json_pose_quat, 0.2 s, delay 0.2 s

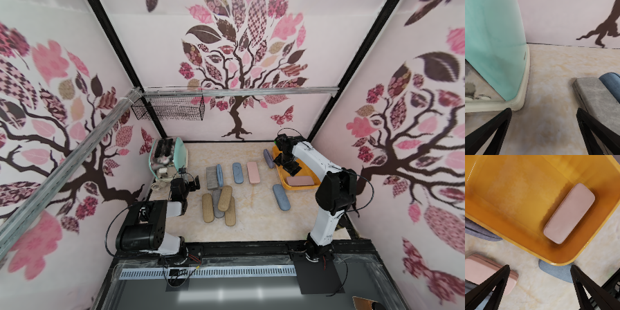R 379 -258 139, 9 -24 -97, -81 -58 7, 92. L 375 317 71, 90 1 -43, 3 -100 4, 94. Camera -57 60 801, 64 -1 -77, -2 -100 -1
{"right": {"position": [0.379, -0.258, 0.139], "rotation": [0.088, 0.883, -0.450, 0.098], "gripper": 0.092}, "left": {"position": [0.375, 0.317, 0.071], "rotation": [0.007, 0.846, 0.024, 0.532], "gripper": 0.094}}

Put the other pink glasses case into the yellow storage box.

{"right": {"position": [0.408, -0.144, 0.149], "rotation": [0.031, 0.974, -0.113, 0.194], "gripper": 0.093}}
